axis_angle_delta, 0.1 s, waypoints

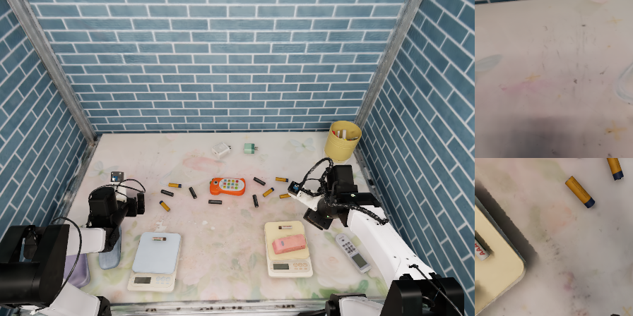R 292 -276 134, 49 15 -86, 77 -54 34, 61. L 387 317 92, 89 6 -46, 2 -99 -10, 93. Camera -143 -31 866, 66 -2 -75, -3 -100 1

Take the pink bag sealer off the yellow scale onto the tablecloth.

right position: -3.8 3.4 -0.1; rotation: -0.38 0.50 0.78 23.4; gripper: 6.1
